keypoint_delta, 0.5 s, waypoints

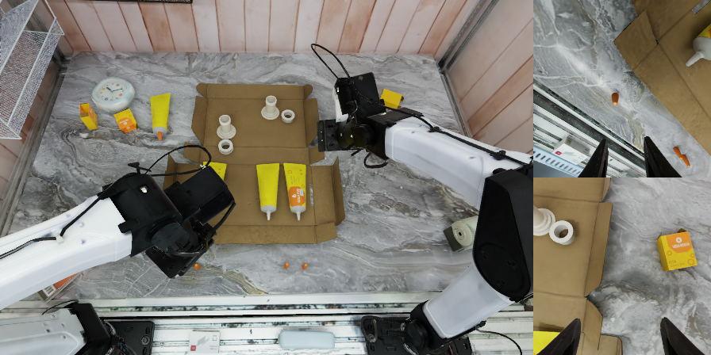R 181 621 430, -6 84 54, 99 0 12, 71. L -119 605 148, 4 100 3, 66 -5 75, 33. Camera 702, 3 89 45, 100 -3 0

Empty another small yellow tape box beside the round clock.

R564526528470458531474458557 L497508497497502497491498491
